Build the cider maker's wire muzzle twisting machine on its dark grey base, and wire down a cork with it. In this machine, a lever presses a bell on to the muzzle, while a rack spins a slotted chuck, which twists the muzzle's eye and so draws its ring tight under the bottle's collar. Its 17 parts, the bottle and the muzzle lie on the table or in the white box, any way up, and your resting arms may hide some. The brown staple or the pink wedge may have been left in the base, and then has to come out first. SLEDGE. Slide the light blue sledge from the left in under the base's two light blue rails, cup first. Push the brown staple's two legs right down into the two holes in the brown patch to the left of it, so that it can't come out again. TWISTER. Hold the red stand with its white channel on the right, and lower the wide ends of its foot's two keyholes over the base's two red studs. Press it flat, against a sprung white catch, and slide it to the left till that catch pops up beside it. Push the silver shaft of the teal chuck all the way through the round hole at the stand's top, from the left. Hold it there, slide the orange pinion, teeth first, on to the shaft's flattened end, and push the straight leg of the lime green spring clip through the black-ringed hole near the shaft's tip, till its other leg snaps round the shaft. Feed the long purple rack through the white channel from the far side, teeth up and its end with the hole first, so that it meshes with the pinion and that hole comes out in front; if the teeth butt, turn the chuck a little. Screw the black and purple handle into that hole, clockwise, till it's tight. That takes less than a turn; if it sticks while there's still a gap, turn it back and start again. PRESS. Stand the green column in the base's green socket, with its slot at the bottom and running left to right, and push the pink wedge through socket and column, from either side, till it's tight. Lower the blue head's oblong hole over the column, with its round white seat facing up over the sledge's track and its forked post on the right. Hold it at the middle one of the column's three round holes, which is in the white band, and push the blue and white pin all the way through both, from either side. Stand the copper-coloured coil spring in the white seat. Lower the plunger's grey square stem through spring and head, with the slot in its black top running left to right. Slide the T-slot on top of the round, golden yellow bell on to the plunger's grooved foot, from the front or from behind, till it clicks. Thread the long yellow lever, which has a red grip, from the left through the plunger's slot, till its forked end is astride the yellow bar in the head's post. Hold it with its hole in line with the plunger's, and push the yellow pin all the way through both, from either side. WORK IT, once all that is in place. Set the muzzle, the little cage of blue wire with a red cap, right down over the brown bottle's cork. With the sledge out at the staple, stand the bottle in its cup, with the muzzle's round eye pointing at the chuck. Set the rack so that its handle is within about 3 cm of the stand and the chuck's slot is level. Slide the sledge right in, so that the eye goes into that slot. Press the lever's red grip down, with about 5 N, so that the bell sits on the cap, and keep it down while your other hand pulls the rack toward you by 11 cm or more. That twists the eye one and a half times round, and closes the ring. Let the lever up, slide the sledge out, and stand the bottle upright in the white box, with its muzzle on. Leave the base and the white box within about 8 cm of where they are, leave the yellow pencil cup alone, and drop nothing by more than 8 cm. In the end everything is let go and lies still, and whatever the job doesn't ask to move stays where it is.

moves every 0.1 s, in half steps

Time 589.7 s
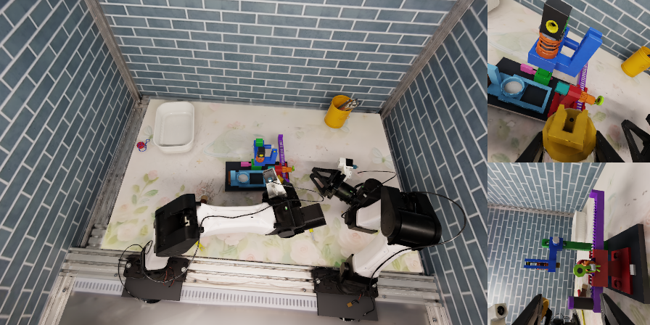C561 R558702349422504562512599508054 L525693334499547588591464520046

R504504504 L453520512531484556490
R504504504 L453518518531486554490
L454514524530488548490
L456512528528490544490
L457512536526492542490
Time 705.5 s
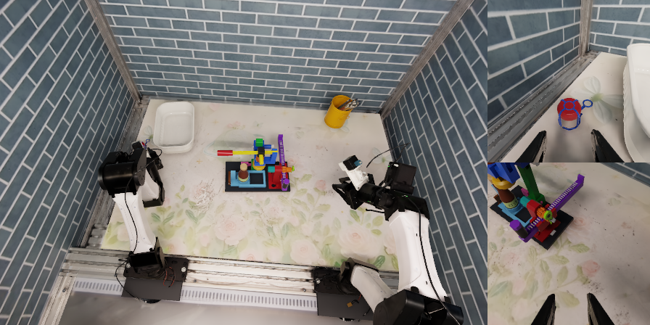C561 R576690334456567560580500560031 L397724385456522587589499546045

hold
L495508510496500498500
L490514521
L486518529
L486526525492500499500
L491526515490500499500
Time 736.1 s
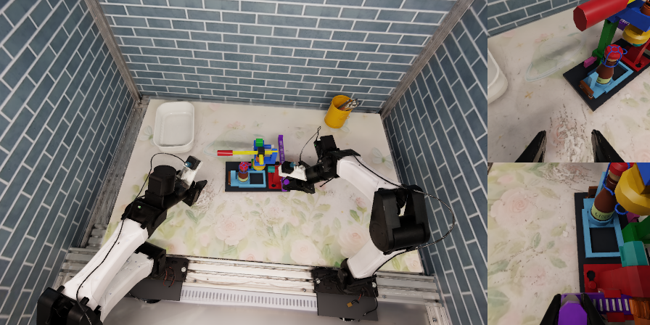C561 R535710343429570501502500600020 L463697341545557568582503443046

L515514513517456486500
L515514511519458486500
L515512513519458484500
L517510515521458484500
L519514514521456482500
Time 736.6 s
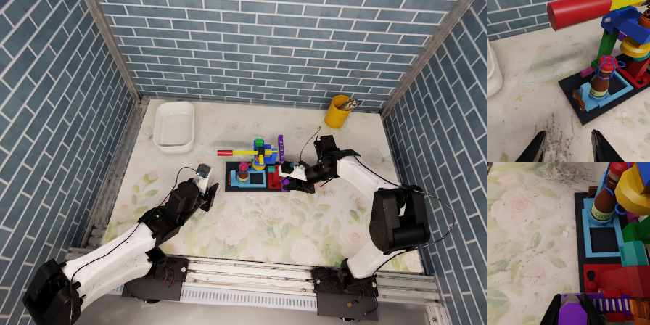C561 R535710343429570501502500600020 L472701339538549579590501456046

L521514514521456482500
L523514516522456480500
L524512520522458480500
L520516526523462482481
L517516531521466484481
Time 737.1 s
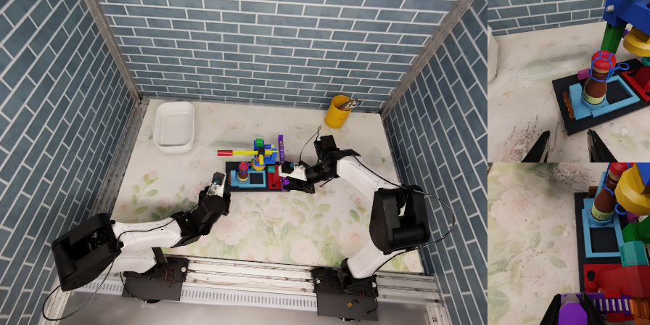C561 R535710343429570501502500600020 L481710341526543587596502471033

L510516543519470486475
L506508548517474486485
L502490542517478486492
L499486540515482487492
L495490537511484491493
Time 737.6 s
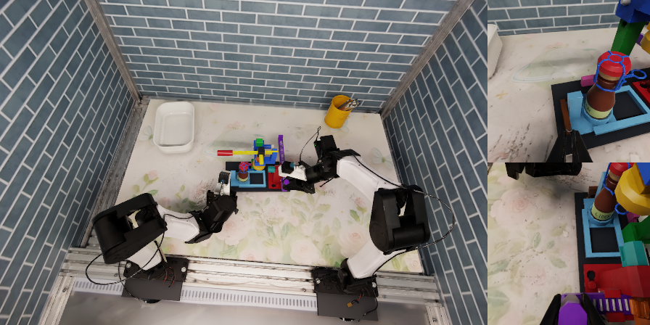C561 R535710343429570501502500600020 L485715347519538591598500480005

L493502535508484495500
L490504525506488497500
L488504521506490499500
L486502519504490500500
L488504521504492502500
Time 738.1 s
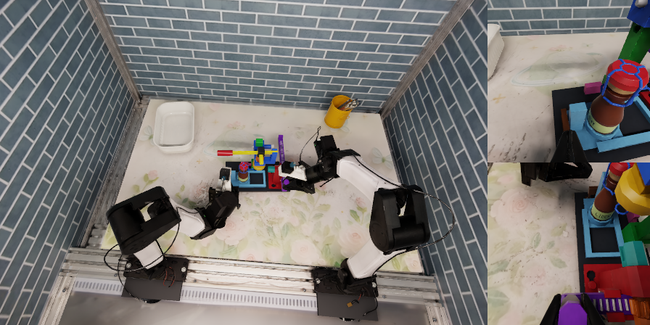C561 R535710343429570501502500600020 L485716351516536592599498483002

L488506521502492502500
L488508519502494504500
L489508515
L491506509
L492504505
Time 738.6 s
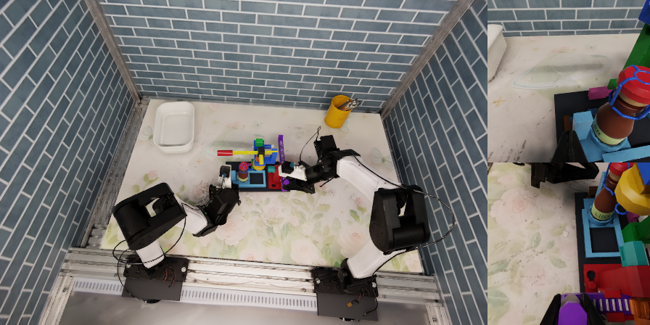C561 R535710343429570501502500600020 L485717354514535593599498486002

L492504503
L492504503
L492504503
L492504501
L492502501
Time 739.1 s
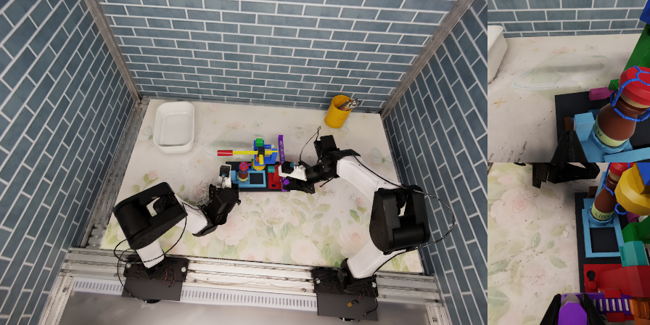C561 R535710343429570501502500600020 L485717354514535593599499486002

L494504501
L494504499
L496504498
L496502498
L496502498
L496502498
L496502498
L496502498
L496502498
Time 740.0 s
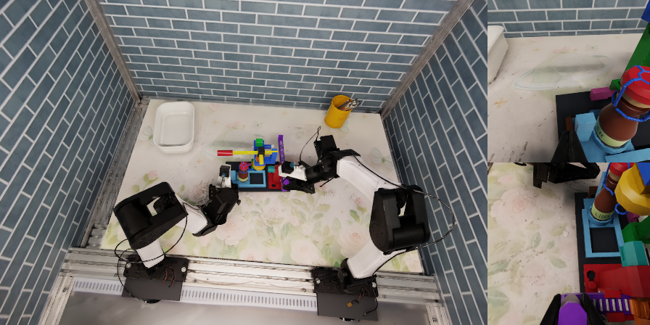C561 R535710343429570501502500600020 L484717354513535593599499486002

hold
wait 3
L501502508
L504504518500502498500
L504508526
L511508529500502498500
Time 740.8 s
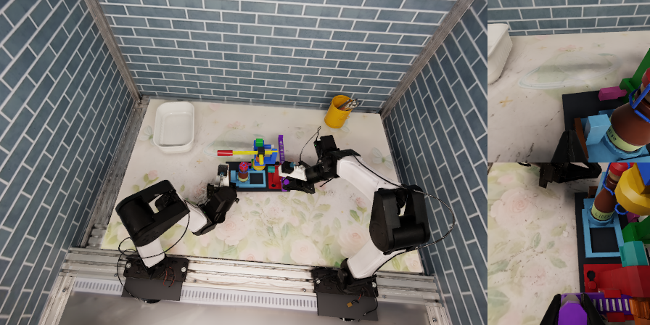C561 R535710343429570501502500600020 L481719356510536593599501489002

L524504522
L538496519502504496500
L545494512502504496500
L549494508502504496500
L547498504
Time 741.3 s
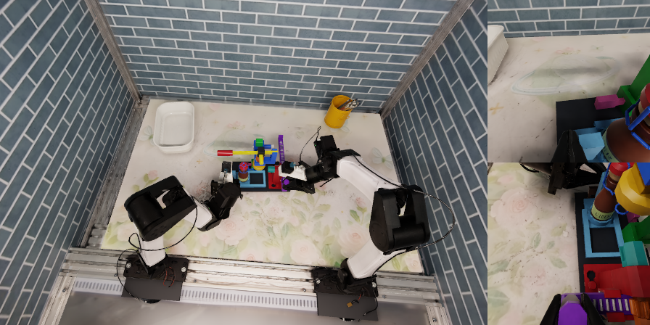C561 R535710343429570501502500600020 L485719360510535593599501489002

L546502498
L544502498
L542502498
L538504497
L536504497
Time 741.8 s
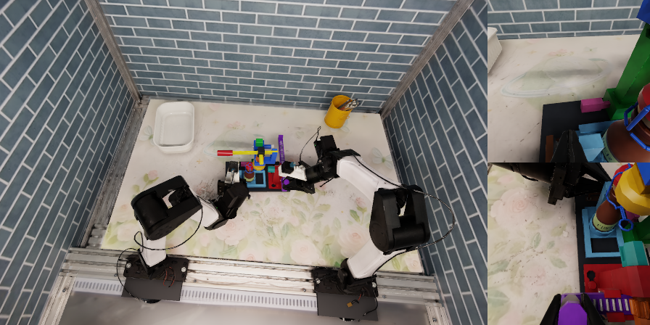C561 R535710343429570501502500600020 L491719360510534593599501489002

L536506497
L538504497498504498500
L538504497
L536504497
L532504497
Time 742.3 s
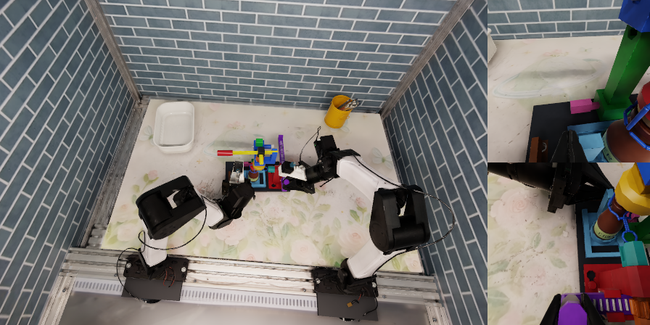C561 R535710343429570501502500600020 L495719360510534593599501489002

L532504497
L532502497
L532502495
L526502496
L522504496
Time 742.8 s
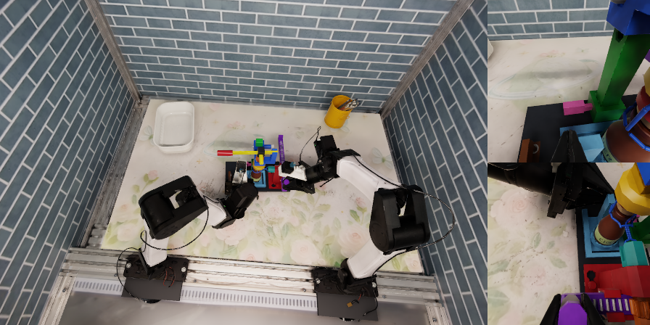C561 R535710343429570501502500600020 L497718360510534593599501489002

L518506496
L518504496
L518504496
L518504496
L516502497
L512502497
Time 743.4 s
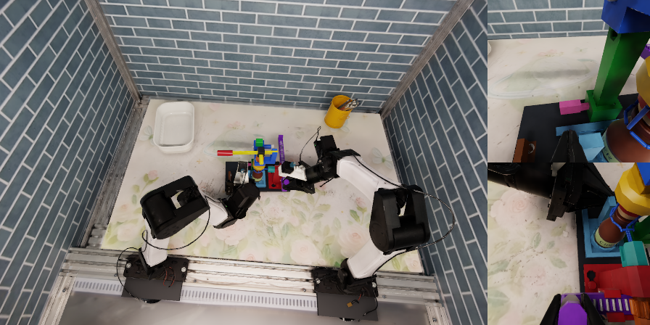C561 R535710343429570501502500600020 L498719360510534593599500489002

L508502497
L508502497
L508502497
L508502497
L506500497
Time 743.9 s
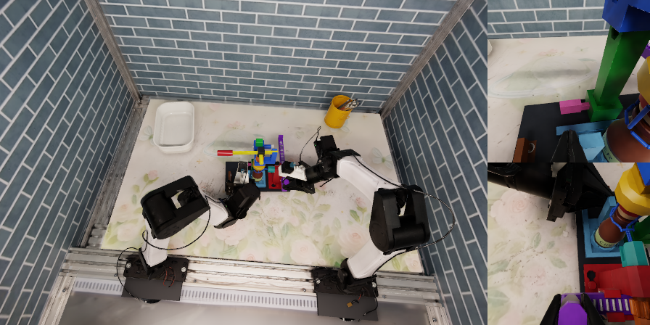C561 R535710343429570501502500600020 L498719360510535593599501489002

L506500499
L506500499
L506500499
L506500499
L506500499
L506500499
L504500500
L504500500
L504500500
L504500500
L497500494
L491498491500504498500
L484498477498502500500
L479498464496500502500
L467482443496498504500
L456466430496494504500
L451466448498490504500
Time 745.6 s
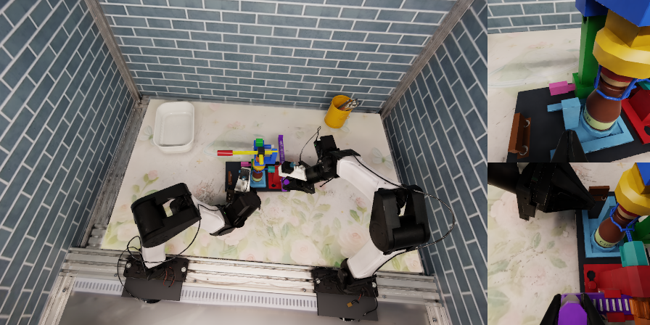C561 R535710343429570501502500600020 L501717349519539590598499480002

L429464464499484508500
L409468472495482514500
L399460467495482516500
L401450468495482514500
L411458472493482515500
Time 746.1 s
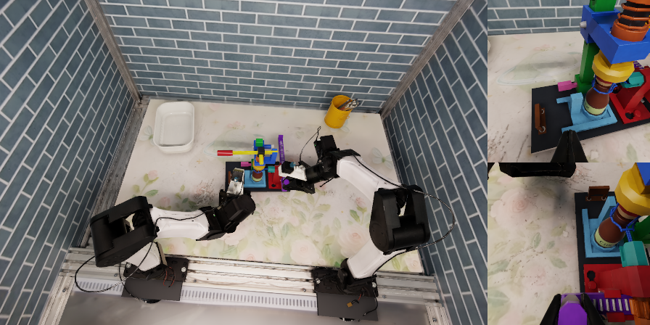C561 R535710343429570501502500600020 L495706342521542588598497479002

L412470476492482519500
L418472479490484519500
L428462482491486517500
L435452488489486513500
L435452492489486513500
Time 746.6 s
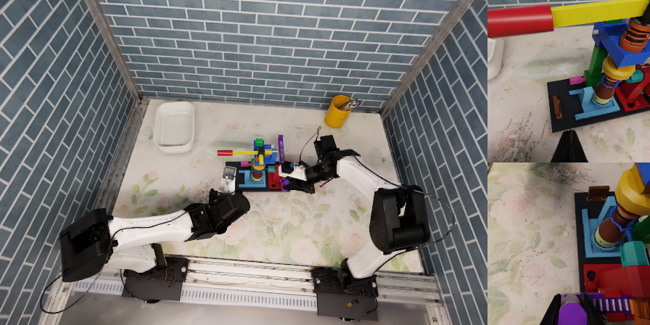C561 R535710343429570501502500600020 L488698337518550585598499480002

L435452492485486515500
L435452492485488515500
L435450492481488516500
L433448494481488518500
L436448498475490518500
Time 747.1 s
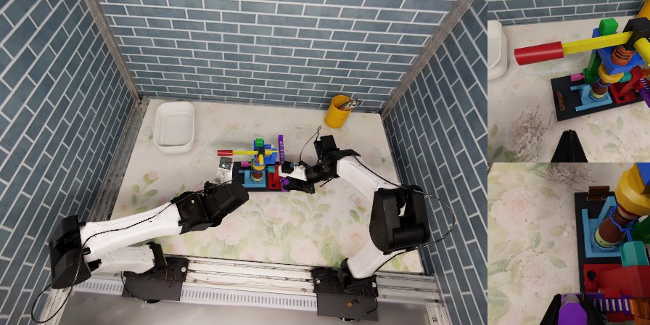C561 R535710343429570501502500600020 L486686334518561577598498478002

L440448497471492519500
L445448513466494519500
L452454522462496519500
L458474546458496520500
L463490555458496522500
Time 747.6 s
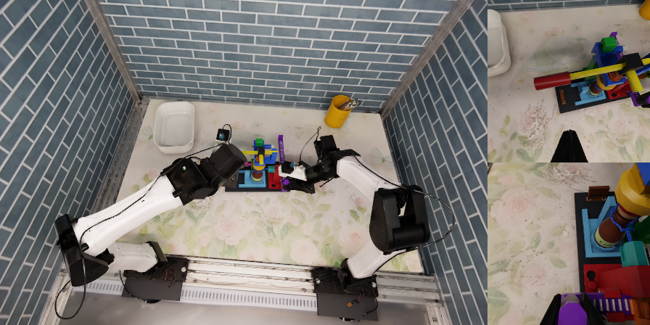C561 R535710343429570501502500600020 L484672340517576563598494480002

L464506543468498521500
L467514537471498519500
L465514531477498516500
L465504541481496516500
L465504537487494515500
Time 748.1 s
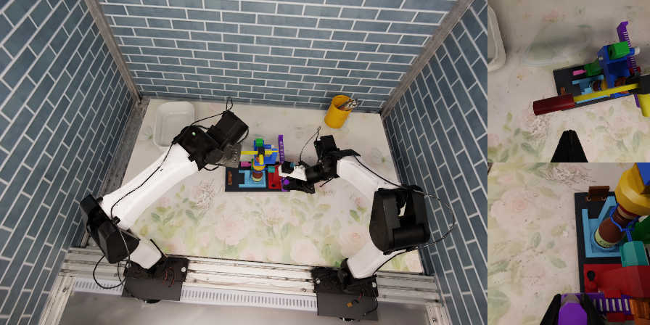C561 R535710343429570501502500600020 L486673349515587547598494480002

L464504529489494515500
L462504523491494513500
L460500524495492512500
L460502524497492512500
L462502523497492514500
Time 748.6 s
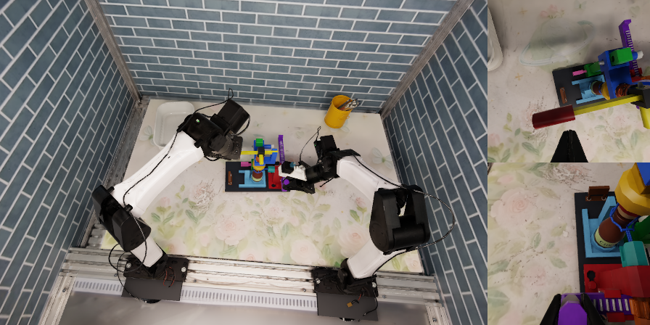C561 R535710343429570501502500600020 L486673353515590542598494480002

L462502523497492514500
L462500525497492514500
L459502518499492514500
L459500514501492512500
L459502508501492512500
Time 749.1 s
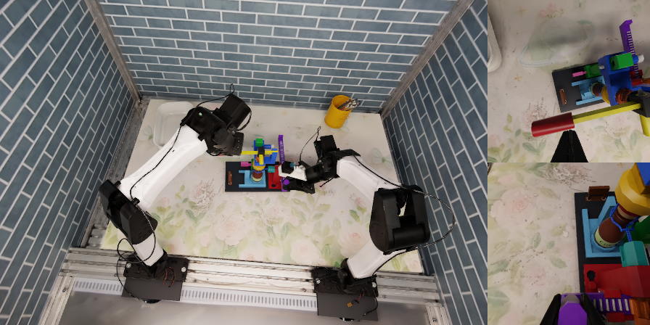C561 R535710343429570501502500600020 L487673355514591539598494479002

L457500510501490512500
L457500510503490514500
L459500512503490514500
L463500511505492512500
L473500508505494510500
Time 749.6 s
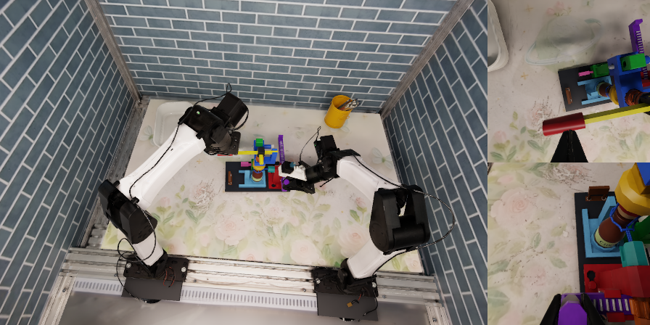C561 R535710343429570501502501600020 L483673356510591539598497482002

L482498504503496506500
L490500499
L494500497
hold
hold
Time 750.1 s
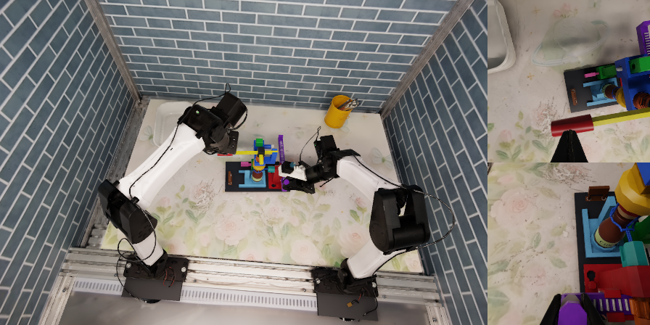C561 R535710343429570501502501600020 L482673357507591540599499484002

hold
hold
hold
L502496500
hold
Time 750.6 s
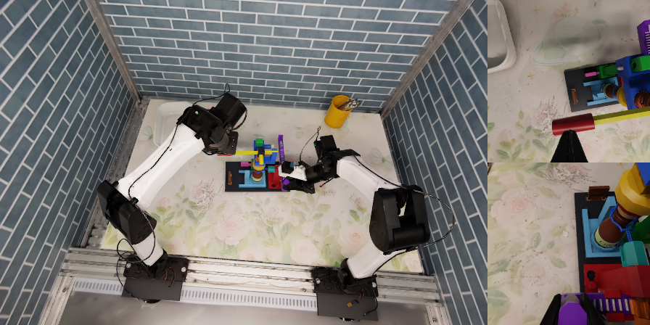C561 R535710343429570501502501600020 L481673356507591540599499484002

hold
hold
L506510503504500498500
L511520507506502497500
L511532507506500497500
L515532511508500495500
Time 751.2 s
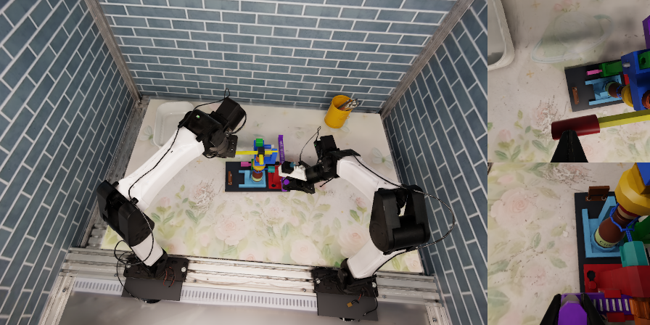C561 R535710343429570501502501600020 L481678356507592539599500484002

L515530511508500495500
L515528513508500495500
L517530513508500495500
L517534511506500497500
L517538507502500498500
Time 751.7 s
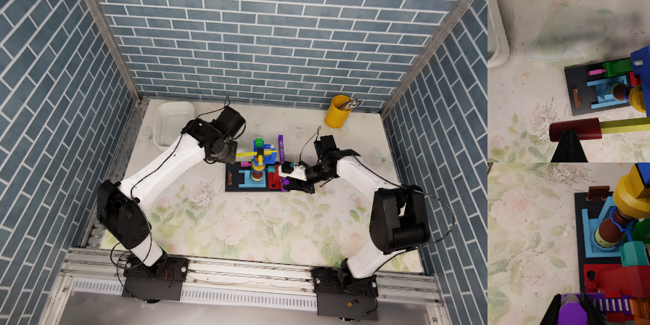C561 R535710343429570501502501600020 L481685356507591540599500484002

L514534505
L514524503500500498500
L512524501500502500500
L512522499498502500500
L510526497496502502500
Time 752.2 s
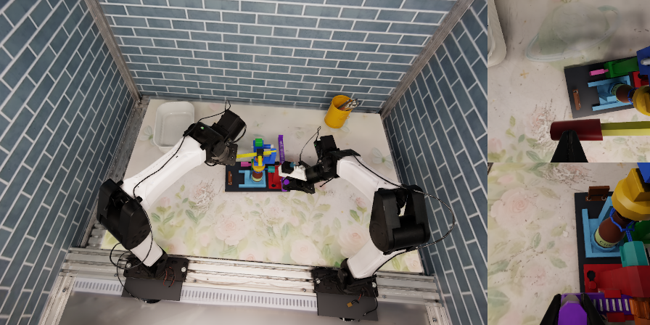C561 R535710343429570501502501600020 L481688356506591540599500484002

L510530495
L509534493494502503500
L509538491492502503500
L509534489492502503500
L509530489492502503500
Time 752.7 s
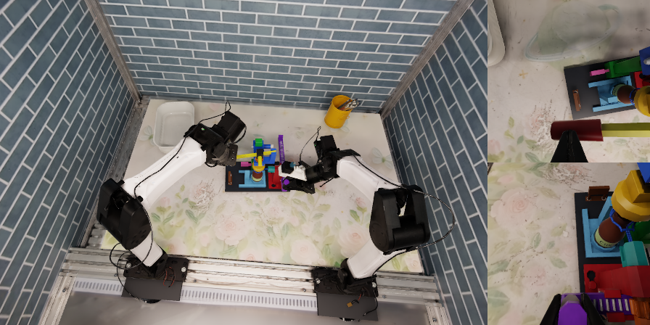C561 R535710343429570501502501600020 L481689356507591540599500484002

L509530489492502503500
L509530489492502505500
L509530489492502505500
L509530489492502505500
L509528489490502503500
L507528491490502503500
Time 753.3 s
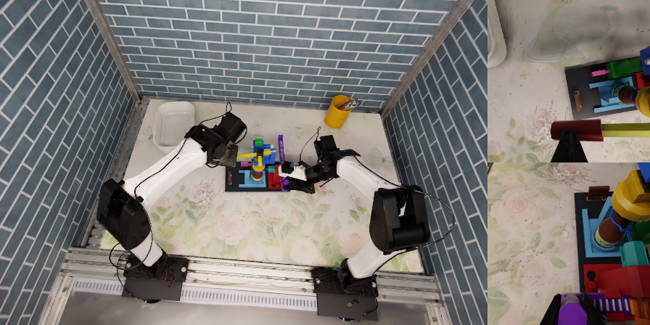C561 R535710343429570501502501600020 L481689356505591541599501484002

L507526491490502503500
L505526492490502503500
L507526491490502503500
L507526491490502503500
L507526491490502503500
L507526491490502503500
L505526492490502503500
L505526492490502503500
L505526492490502503500
L507530491490502503500
L507532489490502503500
L507532489490502501500
L507532489490502501500
L505530490490502501500
L507530487490502501500
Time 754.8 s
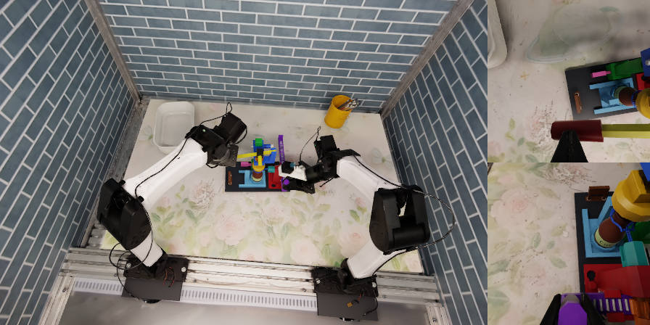C561 R535710343429570501502501600020 L481690357505591542599502484002

L505530488488502501500
L505530488488502501500
L505530488488502501500
L505530488488502503500
L507530487488502501500
L505530488488502501500
L507530487488502501500
L505530488488502503500
L505530488488502501500
L505532488488502501500
L507534487488502503500
R499500492 L505534488488502503500
R499500484 L505534488488502503500
R500500474 L505534488488502501500
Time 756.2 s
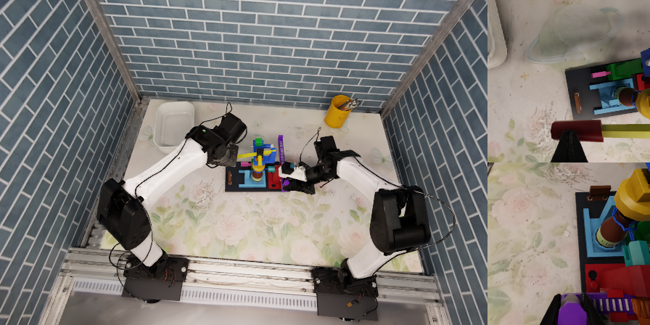C561 R535710341429570501502501600020 L481690357505590542599502484002

R499498466 L505534488488502501500
R499498460 L507532487488502501500
R497498460 L505532486488502503500
R497500460500504500500 L505532486488502503500
R499500462 L505532486488502503500
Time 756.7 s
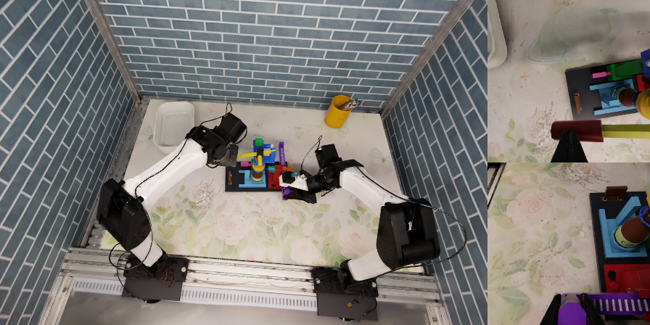C561 R535710333428570500501501600020 L481690357505590543599502485002

R499500462 L505532486488502501500
R499500462 L505532486488502501500
R499502462 L505532486488504501500
R499502462 L505532486486504503500
R501504462 L505532486486504503500
